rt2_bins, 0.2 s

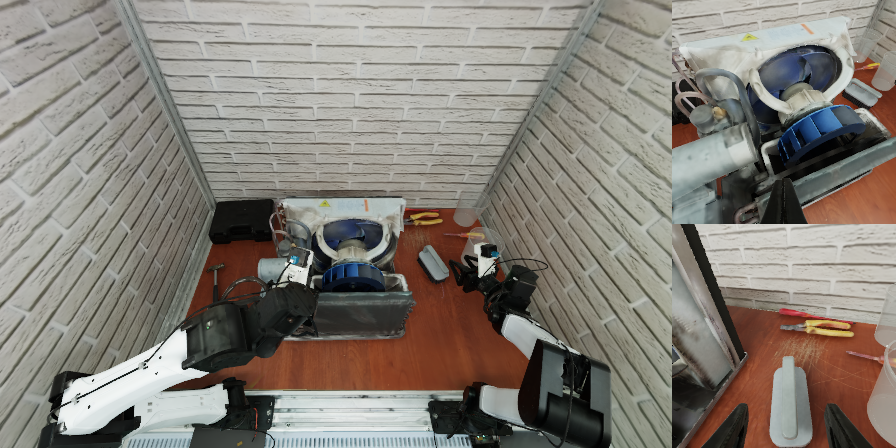R 376 -331 163, 90 36 -26, 36 -93 -7, 52. L 200 113 330, 83 -28 -48, -32 -95 -1, 0. Camera -95 53 861, 66 0 -75, 2 -100 2

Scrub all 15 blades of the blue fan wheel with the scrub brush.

0 129 128 128 129 128 128 102 128 128 128 128 128 128 255
